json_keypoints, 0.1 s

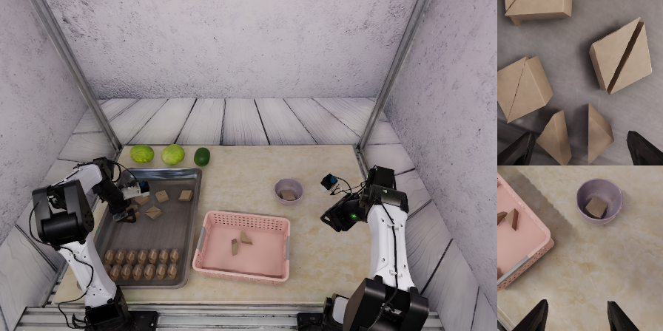R 266 -312 190, 43 37 -82, 64 -77 -1, 55. L 371 389 34, 5 -18 -98, -87 -49 4, 85. Camera -166 -79 887, 67 2 -74, 1 -100 -2
{"right": {"points": [214.3, -356.0, 289.1, 242.3, -283.3, 190.6, 290.1, -340.6, 190.2]}, "left": {"points": [364.9, 410.9, 152.1, 325.4, 363.3, 36.7, 417.2, 414.8, 32.0]}}

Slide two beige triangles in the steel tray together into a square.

{"right": {"points": [214.3, -355.8, 289.3, 242.1, -282.8, 190.8, 290.4, -340.8, 190.3]}, "left": {"points": [363.8, 413.1, 159.8, 326.4, 368.1, 42.4, 418.2, 420.8, 40.7]}}
